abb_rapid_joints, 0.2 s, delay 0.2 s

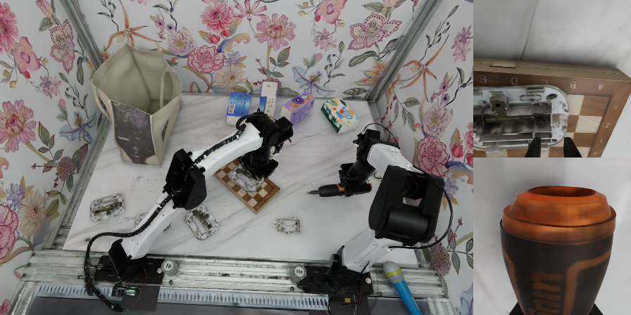R joints -14 96 60 -51 0 67, 284 -372 41, 4 -1 -100, -99 -16 -4, 40. L joints -50 145 143 -89 3 -13, 299 -68 76, -4 -1 -100, -60 -80 3, 19. Camera -150 -14 859, 55 2 -83, 4 -100 0
T_ROB_R: MoveAbsJ [-14.0,96.3,60.4,-51.4,-0.1,67.1], vmax, fine, tool0;
T_ROB_R: g_MoveTo 40.0;
T_ROB_L: MoveAbsJ [-50.1,144.9,143.2,-89.1,2.9,-13.3], vmax, fine, tool0;
T_ROB_L: g_MoveTo 19.4;

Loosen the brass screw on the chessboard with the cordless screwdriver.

T_ROB_R: MoveAbsJ [-14.2,95.9,62.0,-55.3,-0.2,67.1], vmax, fine, tool0;
T_ROB_R: g_MoveTo 0.0;
T_ROB_L: MoveAbsJ [-49.7,144.7,142.8,-88.0,0.8,-13.8], vmax, fine, tool0;
T_ROB_L: g_MoveTo 18.7;
